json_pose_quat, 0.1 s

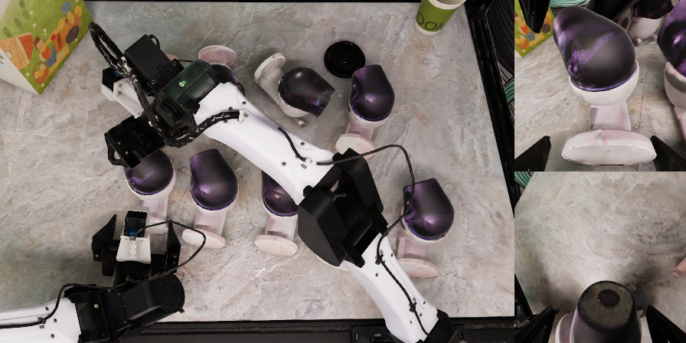R 328 168 113, -3 57 -82, 71 -57 -42, 90. L 205 159 51, 91 1 -40, -6 -98 -17, 94. Camera -1 -21 828, 37 -3 -93, -1 -100 2
{"right": {"position": [0.328, 0.168, 0.113], "rotation": [0.283, -0.879, -0.370, -0.100], "gripper": 0.090}, "left": {"position": [0.205, 0.159, 0.051], "rotation": [0.053, -0.835, 0.073, -0.543], "gripper": 0.094}}

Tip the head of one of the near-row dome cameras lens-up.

{"right": {"position": [0.329, 0.170, 0.098], "rotation": [0.275, -0.885, -0.363, -0.098], "gripper": 0.089}, "left": {"position": [0.207, 0.154, 0.043], "rotation": [0.038, -0.837, 0.074, -0.541]}}
